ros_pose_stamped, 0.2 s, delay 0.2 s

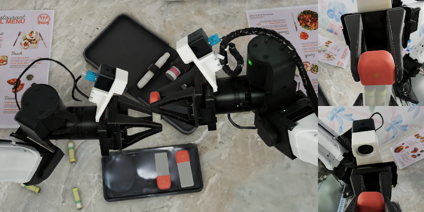R 256 -8 216, -4 99 -14, 83 -4 -55, 29. L 234 1 174, 1 -100 1, -89 0 45, 25. Camera 3 -4 850, 36 0 -93, 0 -100 0
right_pose: {position: {x: 0.2561, y: -0.0082, z: 0.2159}, orientation: {x: -0.658, y: -0.370, z: -0.298, w: 0.584}}
right_gripper: {position: 0.0285}
left_pose: {position: {x: 0.2342, y: 0.0015, z: 0.1744}, orientation: {x: 0.601, y: -0.366, z: 0.373, w: 0.605}}
left_gripper: {position: 0.0252}

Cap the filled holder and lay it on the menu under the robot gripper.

right_pose: {position: {x: 0.2462, y: -0.0106, z: 0.2135}, orientation: {x: -0.598, y: -0.373, z: -0.361, w: 0.611}}
right_gripper: {position: 0.0000}
left_pose: {position: {x: 0.2418, y: 0.0027, z: 0.1768}, orientation: {x: 0.602, y: -0.358, z: 0.387, w: 0.599}}
left_gripper: {position: 0.0000}
